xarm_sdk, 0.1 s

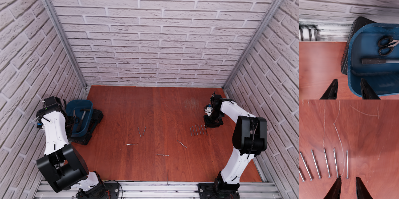R 351 -334 50, -2 -1 -100, -1 -100 1, 22. L 249 483 166, 13 21 -97, 99 2 13, 36. Camera -106 74 887, 63 -2 -78, 0 -100 3
right.set_servo_cartesian([351.3, -334.2, 49.7, 179.6, 1.0, -0.5])
right.set_gripper_position(209)
left.set_servo_cartesian([249.3, 482.9, 166.1, 172.2, -11.8, 92.9])
left.set_gripper_position(343)

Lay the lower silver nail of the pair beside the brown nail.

right.set_servo_cartesian([372.5, -299.6, 51.6, 178.2, 0.4, -2.1])
right.set_gripper_position(208)
left.set_servo_cartesian([249.2, 483.0, 166.2, 172.2, -11.8, 92.9])
